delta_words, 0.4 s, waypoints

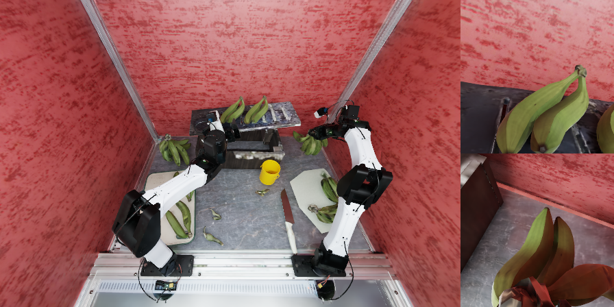R 446 572 617, -29 69 66, 92 1 39, 26. L -26 439 527, 8 -4 100, 95 -30 -9, 90. Camera 797, 1 77 63, 100 -1 0

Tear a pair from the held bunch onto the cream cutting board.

R right 3 down 14 away 1 tipnear 2 close 11 L right 0 open 1
